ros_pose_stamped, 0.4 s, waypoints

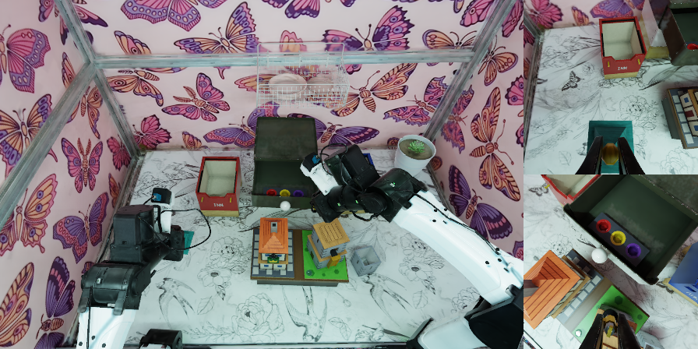R 305 -61 275, 46 37 -81, 63 -78 0, 14. L 233 281 274, 74 -9 -66, -13 -99 -1, 13. Camera -123 71 906, 64 0 -77, -1 -100 -1
right_pose: {position: {x: 0.3049, y: -0.0614, z: 0.2745}, orientation: {x: -0.897, y: -0.315, z: -0.291, w: 0.103}}
right_gripper: {position: 0.0145}
left_pose: {position: {x: 0.2328, y: 0.2811, z: 0.2744}, orientation: {x: 0.910, y: -0.063, z: 0.410, w: 0.023}}
left_gripper: {position: 0.0129}

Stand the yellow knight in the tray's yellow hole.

right_pose: {position: {x: 0.3961, y: -0.0055, z: 0.2782}, orientation: {x: -0.901, y: -0.312, z: -0.284, w: 0.097}}
right_gripper: {position: 0.0000}
left_pose: {position: {x: 0.2328, y: 0.2811, z: 0.2743}, orientation: {x: 0.910, y: -0.061, z: 0.409, w: 0.024}}
left_gripper: {position: 0.0068}
